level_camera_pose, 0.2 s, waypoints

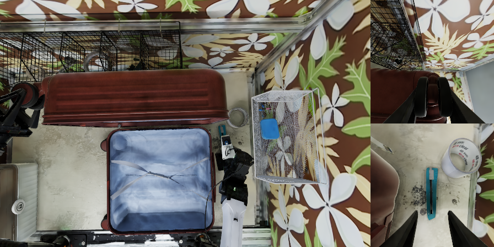R 176 873 -49, 5 85 53, 97 -16 17, 54. L -351 449 91, 65 2 76, 0 -100 3, 46. Camera 933, 0 100 7, 100 0 0
R544718238505585553597484517054 L412612273565502576500400503046

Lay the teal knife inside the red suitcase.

R544722244500585553598488518054 L409612274560502580500400503001
